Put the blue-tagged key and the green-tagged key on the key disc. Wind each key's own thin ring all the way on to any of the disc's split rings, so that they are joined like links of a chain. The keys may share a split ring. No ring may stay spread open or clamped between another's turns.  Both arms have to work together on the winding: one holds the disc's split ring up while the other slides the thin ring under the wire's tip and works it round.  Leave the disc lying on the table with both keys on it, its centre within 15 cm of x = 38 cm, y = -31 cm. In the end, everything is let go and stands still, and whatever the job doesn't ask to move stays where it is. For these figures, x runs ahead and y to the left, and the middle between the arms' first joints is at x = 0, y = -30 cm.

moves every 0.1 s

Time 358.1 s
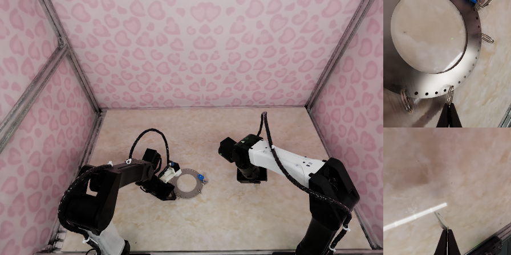C550 R559698349538592513592465482002 L480721337552585490569452446003

R458508497498483524498 L491496502504508524500
R457507497499483525498 L491496503504507524500
R455506498499483525498 L490496503504507524500
R455505498499482525498 L490497503504507524500
R453504498500481526498 L490498503503507525500
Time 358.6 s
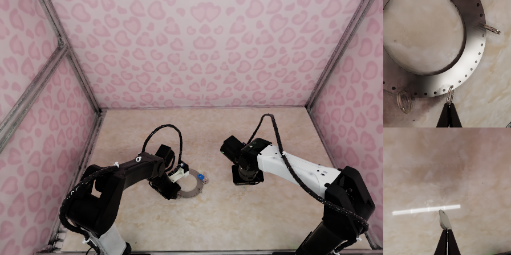C550 R548698347511598518599488500002 L480719338529595490570472434003

R453504497500481526498 L489499503503506525500
R452502497501481527498 L489500503502506526500
R448503495508483524498 L488500502503506526500
R444504492515485522498 L488499502503506526500
R441504490520487520498 L488498502503505526500
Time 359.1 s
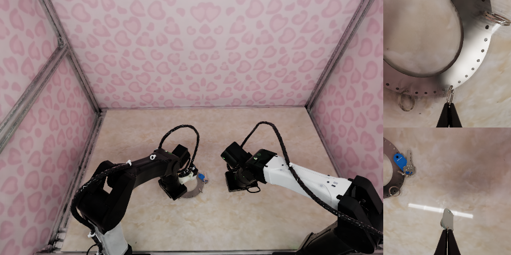C550 R536700342486596523597509520002 L481719338504600492565491425003

R441502493523490520498 L488498502503505526500
R444499498525494521498 L487498502504505526500
R446497498527496521498 L487499502504506526500
R446494497527497522498 L486499502503503521500
R446491495528497523498 L485500502502501516500
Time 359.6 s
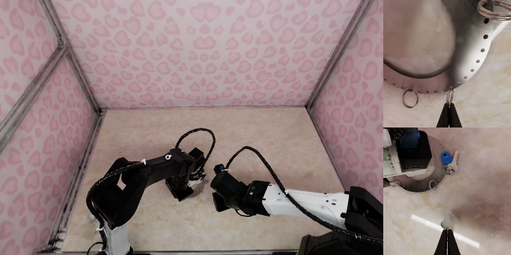C550 R521704334468584544591515538002 L482718338484599496557506418003

R450489495527498523498 L484500501502499512500
R455486495524499522498 L486500501501498510500
R461485497520500521498 L487501501501498509500
R470487502514501517498 L489501500500498508500
R475492500511501515498 L491501500500498506500
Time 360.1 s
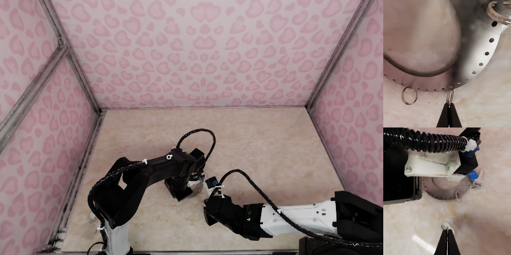C550 R510703329454566560587518547002 L480718339479598497557510419003

R478494498510501513498 L492501500500499505500
R479496494509499511498 L494501500500499504500
R481497494508499510498 L495501500500499504500
R482496496507499510498 L496501500
R483497495507499509498 L497501500
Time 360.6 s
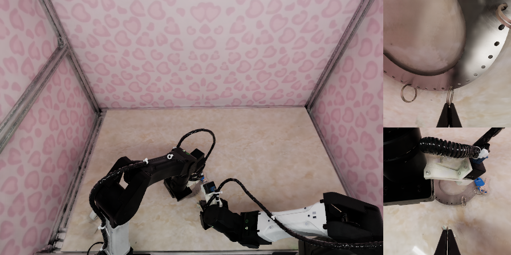C550 R506702327450556566585519549002 L478718339475597497558512419003

R484499494507498509498
R485499494506498508498
R488499496505498507498
R490497498503499506498
R491497498502499506498
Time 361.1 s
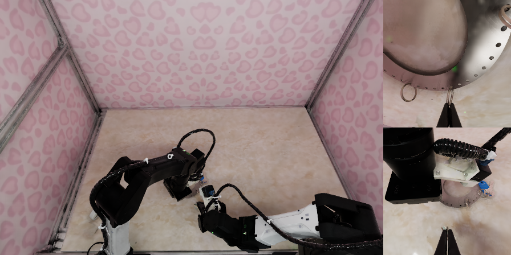C550 R504702326448551568584519550002 L478718339474597497558513419003

R492499498501498505498
R492500497501498505498
R492500497501498504498
R493500497501498504498
R494498498501498504498
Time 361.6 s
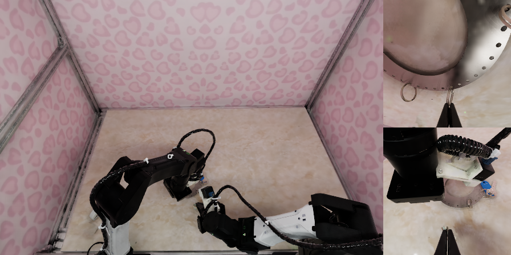C550 R503703326446550568584520551002 L478718339474597497558513419002

R495497499501499503498
R496497500
R497499500
hold
hold
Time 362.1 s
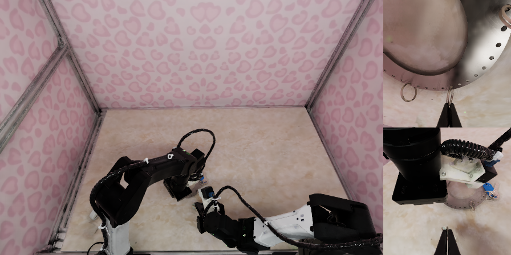C550 R502702326445548568583522552002 L478718339474597497558513419002

hold
hold
L501501500500500500514
L501500500500500500510
L501500500502499493505
L501496500505498487500
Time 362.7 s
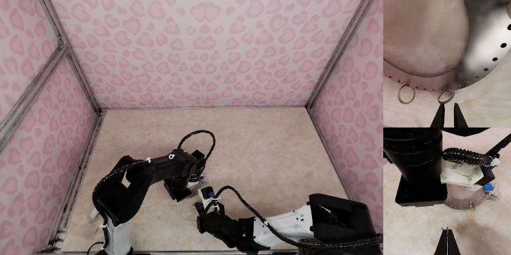C550 R502702326445548568583522552002 L477720338473596495558512419012

L502495500507497481500
L505491505509496477500
L509491509510497474500
L511493510510497474500
L512494508510498474500
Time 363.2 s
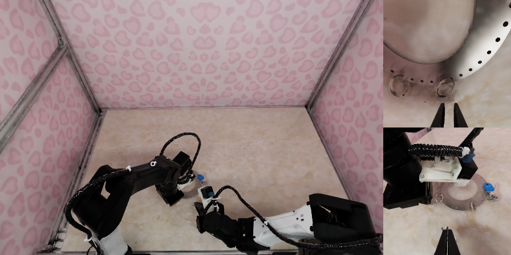C550 R502702326445548568583522552002 L474721335494600499566504425012

L513493509511498474500
L514492510511499473500
L515492512512499473500
L515492513512499473500
L515491512513499473500
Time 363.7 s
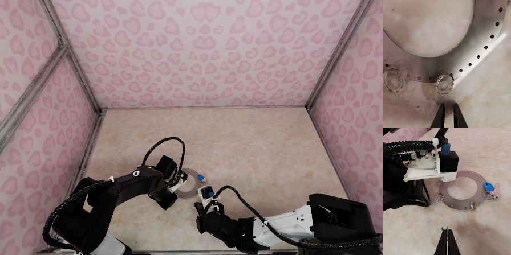C550 R502702326445548568583522552002 L474723334518598506570492430012

L516490513513499473500
L516491512513499473500
L515492511511501479500
L513492509509503486500
L500500500500500500500
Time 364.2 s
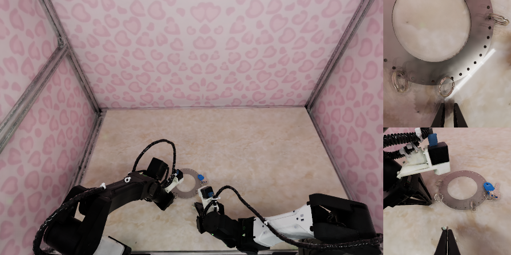C550 R502702326445548568583522552002 L476723336532594513571484432012

L500500500
L499500499498500503500
L498500499
L498500499
L498500499
L498496500
L498493500
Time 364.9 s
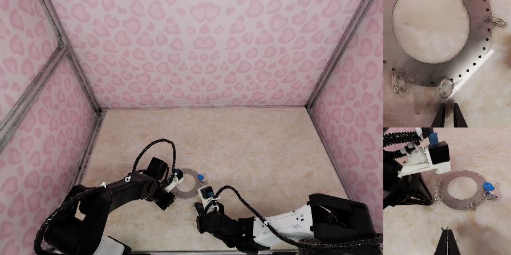C550 R502702326445548568583522552002 L476723335532594511572484432012

L499491502498499496500
L500491504496498491500
L503490506494498486500
L505489508494498483500
L507489508494499481500
